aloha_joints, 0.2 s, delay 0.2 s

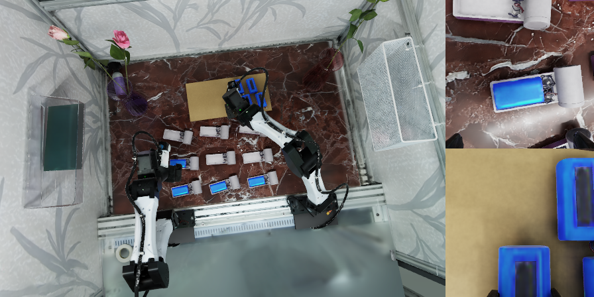R joints 35 132 97 -24 12 21, 475 -20 29, 52 11 -85, 19 -98 -1, 37. L joints 1 59 40 -51 11 11, 219 274 111, 34 -19 -92, -23 -97 12, 85. Camera 108 72 1103, 16 -2 -99, -11 -99 0
[0.021, 1.029, 0.700, -0.890, 0.197, 0.193, 0.91, 0.604, 2.306, 1.694, -0.427, 0.211, 0.363, 0.39]

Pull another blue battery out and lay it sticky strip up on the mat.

[0.015, 1.024, 0.681, -0.954, 0.142, 0.167, 0.92, 0.603, 2.312, 1.689, -0.444, 0.221, 0.376, 0.00]
